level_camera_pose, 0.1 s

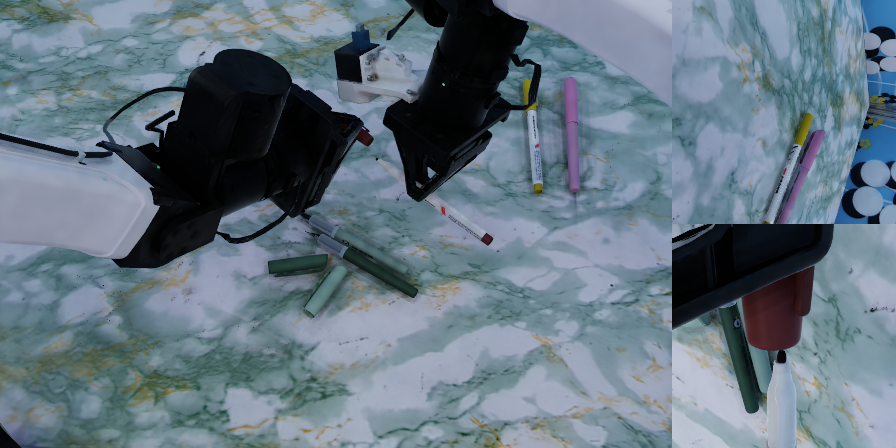R 79 616 395, -20 95 -23, 64 30 70, 9. L 12 607 448, 60 48 64, 34 -88 35, 12. Camera 707, 0 87 50, 100 0 0
R520654349480595477564530570009 L503652362560548564534412535012

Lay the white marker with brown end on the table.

R520653349479595478564530570000 L503654362559549564533413536000
